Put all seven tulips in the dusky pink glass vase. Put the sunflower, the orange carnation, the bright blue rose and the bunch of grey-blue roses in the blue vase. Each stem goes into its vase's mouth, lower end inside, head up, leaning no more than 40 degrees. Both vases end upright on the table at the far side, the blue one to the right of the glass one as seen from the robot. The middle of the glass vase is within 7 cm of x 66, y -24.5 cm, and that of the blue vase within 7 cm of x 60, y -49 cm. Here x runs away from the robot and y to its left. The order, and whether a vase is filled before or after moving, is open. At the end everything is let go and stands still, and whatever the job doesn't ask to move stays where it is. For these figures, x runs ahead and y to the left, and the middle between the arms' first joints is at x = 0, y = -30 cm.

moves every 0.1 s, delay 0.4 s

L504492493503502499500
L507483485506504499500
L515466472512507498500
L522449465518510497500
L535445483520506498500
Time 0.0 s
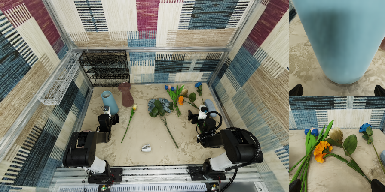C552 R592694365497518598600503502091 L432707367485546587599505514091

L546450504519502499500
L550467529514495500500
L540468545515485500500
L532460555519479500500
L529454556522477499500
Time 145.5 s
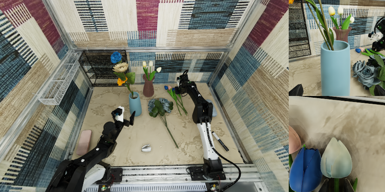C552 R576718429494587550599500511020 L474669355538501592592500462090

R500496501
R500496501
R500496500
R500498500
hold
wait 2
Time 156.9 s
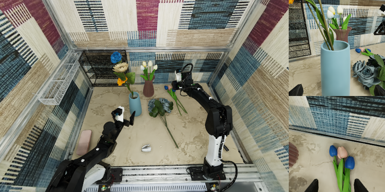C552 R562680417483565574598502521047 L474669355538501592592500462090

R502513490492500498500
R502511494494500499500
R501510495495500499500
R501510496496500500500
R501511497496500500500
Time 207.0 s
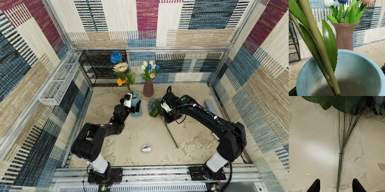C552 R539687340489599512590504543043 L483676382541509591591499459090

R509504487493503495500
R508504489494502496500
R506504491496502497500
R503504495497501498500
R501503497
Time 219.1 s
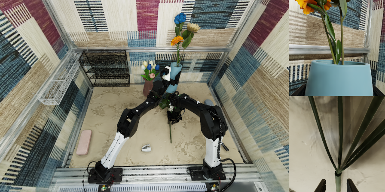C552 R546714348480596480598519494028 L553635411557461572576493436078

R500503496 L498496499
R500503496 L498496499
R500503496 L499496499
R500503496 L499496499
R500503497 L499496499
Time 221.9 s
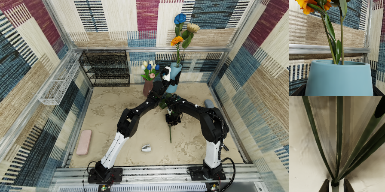C552 R546718346489599490599510495020 L553635410557461572576493436078

R502499503504502497500 L499498500
R502499503504502497500 L500498500
R502499503504502497500 L500498499
R501499503504501497500 L500498500
R502499503504501497500 L500498500
R502499503504501497500 L500498500
R502499503504501497500 L500498500
R501499503504501497500 L500498500
R501499503504501497480 L500498500
R502499503504501497479
R500498504504501498492
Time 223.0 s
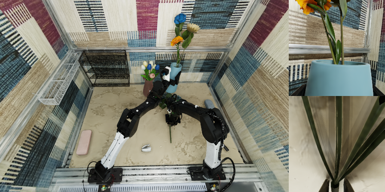C552 R546718346491599492599509495020 L553635410557460572576493436078

R500498504504501498492
R500498504504501498492
R501495499505506497492
R503491494506510497492
R517486486506523496492
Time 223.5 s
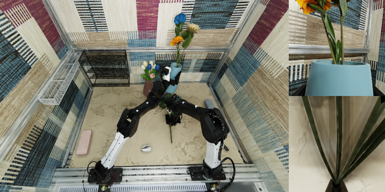C552 R547718346492599492600508495008 L553635410557460572576493436078

R531480481507535496492
R547472485511544494492
R555463494515548494492
R553440515529535491492
R547419532541520486492
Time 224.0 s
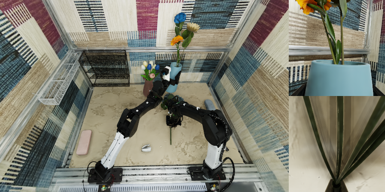C552 R548718341491599493599508485008 L553634410557460572576493435078

R540404543549505481492
R540398544551498477492
R539395546551493475492
R537388548553490475492
R532381551554487478492
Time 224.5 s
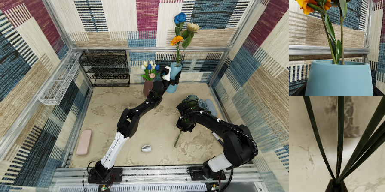C552 R566703335501599515587507451008 L553634410557460572576493436078

R526374553556485481492
R520368555556484485492
R516363555557483487492
R511370549553484491492
R506377540548485494492
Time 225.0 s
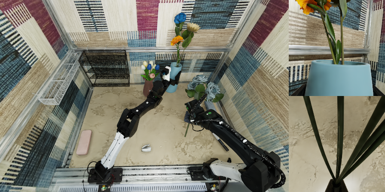C552 R575681344514583554595504470008 L553634410557460572576493436078

R502396526539490497492
R501410516533495500492
R502423508528499502492
R505430505525502503492
R508431504525504504492
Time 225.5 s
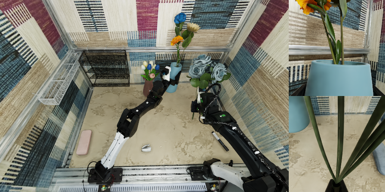C552 R580658360505557582600498495008 L553634410557460572576493436078

R509432504524505505492
R508436503523505505492
R507449503519505504492
R504470504512504503492
R502489505505502502492
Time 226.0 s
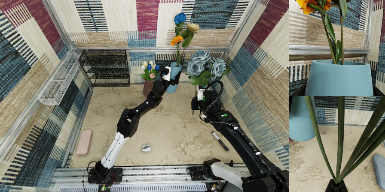C552 R578650362500548588600496502008 L553634410557460572576493436078

R499500505
R498503504
R499504503
R499503501
hold
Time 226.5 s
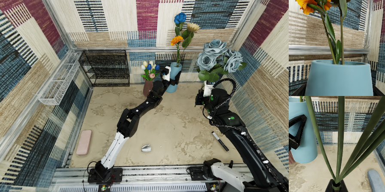C552 R580636363503532595600499497008 L553634410557460572576493436078

hold
hold
hold
hold
L502507502
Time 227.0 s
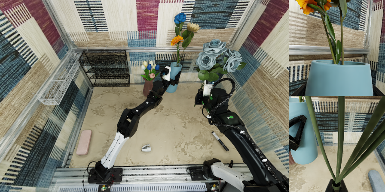C552 R580637363503533595600499497008 L553634410557460572576493436078

L504513504
L508527508
L513543513501499501490
L518565518
L522587521497500504490
L522598520495500506490
L519595516495500506490
L514583510497500504490
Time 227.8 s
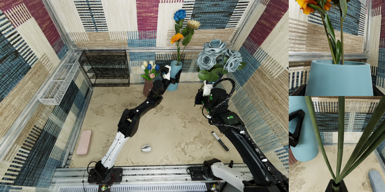C552 R580637363503533595600500497008 L553631411555455570576493435078

L509568504
L505551500
L503540497503500500490
L502533496503500499490
L501530496503500499490
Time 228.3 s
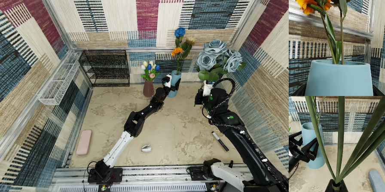C552 R580637363503533595600500497008 L559662418558462572576493436078

L500530494
L499533492
L498534490
L497537489
L498529490499500503490
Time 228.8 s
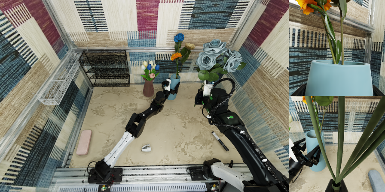C552 R580637363503533594600499497008 L559667418557460572576493435078

L498515490
L501515493498500503490
L502515495498500504490
L503515497498500504490
L504514498498500504490
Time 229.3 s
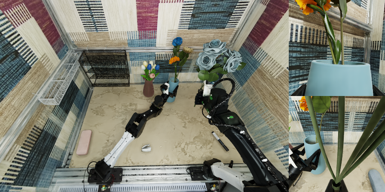C552 R580637363503533594600499497008 L556673415556457571576493435078

L504515498497500504490
L504515498497499504490
L504514498497500504490
L504514500497500503490
L503514501497500503490
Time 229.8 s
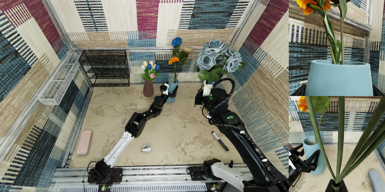C552 R580637363503533594600499497008 L556673414556456570576493435078

L503514502497500502490
L503513502497500502490
L503513502497500502490
L503513502497500502490
L502513502497500502490
